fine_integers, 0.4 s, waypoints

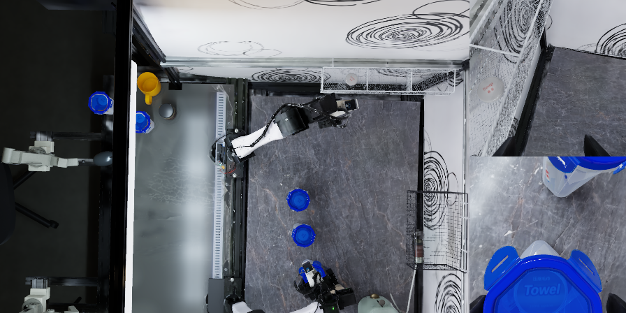R 313 -157 155, -10 35 -93, 86 50 9, 93. L 346 451 426, 73 22 -65, 25 -97 -5, 58. Camera 23 256 2016, -1 2 -100, 100 2 -1
31290,-15703,15502,-13957,-24874,-3726,9330,34598,45111,42588,-27086,-3064,-12313,5818

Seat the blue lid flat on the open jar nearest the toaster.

31340,-15977,15441,-14021,-24931,-3845,9460,32775,39698,38893,-28700,-57,-11131,7729
